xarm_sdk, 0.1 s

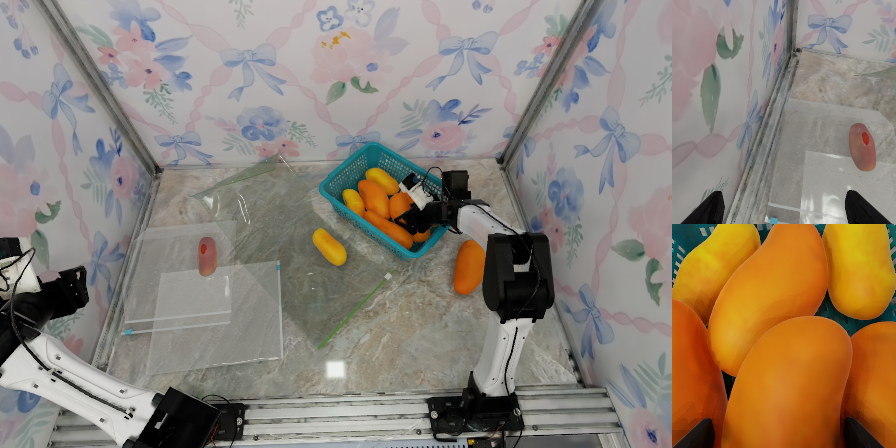R 502 -214 66, 49 51 -71, 68 -73 -6, 71. L 210 494 318, 82 20 -54, 25 -97 1, 74. Camera -85 -2 918, 55 -1 -84, -3 -100 -1
right.set_servo_cartesian([502.4, -214.0, 65.5, -175.2, -44.9, 39.6])
right.set_gripper_position(654)
left.set_servo_cartesian([210.0, 494.2, 317.9, 178.6, -57.6, 15.7])
left.set_gripper_position(675)

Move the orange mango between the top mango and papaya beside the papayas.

right.set_servo_cartesian([498.5, -214.7, 64.6, -173.4, -44.8, 38.7])
right.set_gripper_position(664)
left.set_servo_cartesian([210.0, 494.2, 317.9, 178.5, -57.6, 15.7])
left.set_gripper_position(684)
